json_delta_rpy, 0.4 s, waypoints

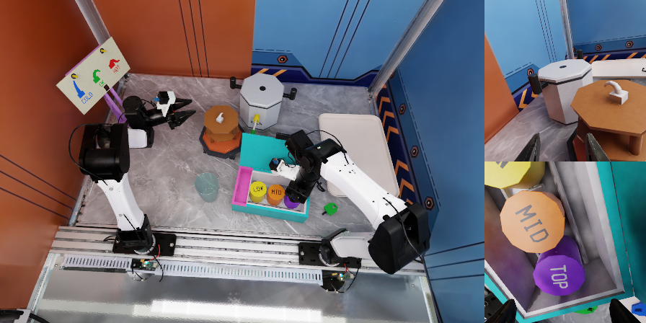R 185 -190 118, 2 3 -100, 89 -46 1, 78. L 443 195 187, 41 -91 2, -90 -41 -17, 40. Camera -141 -9 913, 46 1 -89, 6 -100 2

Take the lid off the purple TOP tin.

{"right": {"position": {"x": -0.7, "y": 2.5, "z": -28.2}, "rotation": {"roll": 0.1, "pitch": -0.2, "yaw": 0.2}, "grip": 0.86}, "left": {"grip": 0.43}}
